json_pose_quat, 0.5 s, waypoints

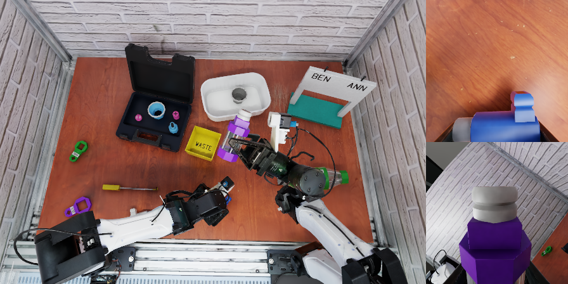R 284 -79 333, 39 87 32, 62 1 -79, 46. L 183 -46 31, 33 -42 -85, -73 -68 4, 70. Camera 67 -30 911, 34 0 -94, 2 -100 1
{"right": {"position": [0.284, -0.079, 0.333], "rotation": [0.709, -0.583, -0.050, -0.394], "gripper": 0.046}, "left": {"position": [0.183, -0.046, 0.031], "rotation": [0.130, 0.883, -0.380, 0.245], "gripper": 0.070}}

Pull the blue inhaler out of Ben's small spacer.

{"right": {"rotation": [0.709, -0.583, -0.048, -0.393], "gripper": 0.000}, "left": {"position": [0.188, -0.036, 0.016], "rotation": [0.105, 0.887, -0.379, 0.242], "gripper": 0.030}}
